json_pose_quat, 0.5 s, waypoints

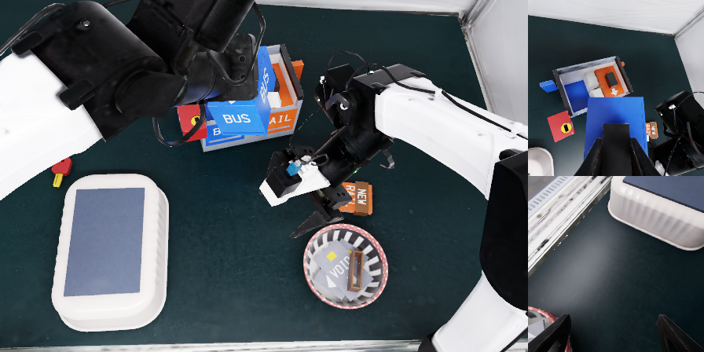R 237 -92 105, -36 61 -70, 86 50 -1, 78. L 351 -14 292, 63 -34 -70, -17 -94 31, 22. Camera 1 2 714, 43 -10 -90, -5 -99 9
{"right": {"position": [0.237, -0.092, 0.105], "rotation": [0.335, -0.460, -0.800, -0.189], "gripper": 0.078}, "left": {"position": [0.351, -0.014, 0.292], "rotation": [0.176, 0.921, -0.028, 0.346], "gripper": 0.022}}

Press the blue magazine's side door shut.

{"right": {"rotation": [0.334, -0.462, -0.799, -0.191]}, "left": {"position": [0.404, -0.017, 0.231], "rotation": [-0.014, 0.930, 0.095, 0.355], "gripper": 0.000}}
